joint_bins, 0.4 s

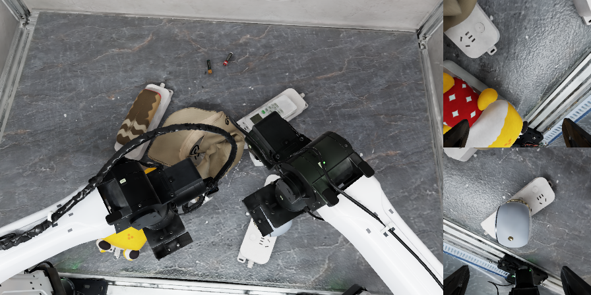R joints 40 86 87 -90 0 7, 190 -148 206, 1 1 -100, 55 -84 0, 96. L joints -56 90 76 -75 0 2, 157 73 143, 1 -2 -100, -85 -53 0, 96. Camera 60 -44 841, 34 2 -94, 6 -100 0

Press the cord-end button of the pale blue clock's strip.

done
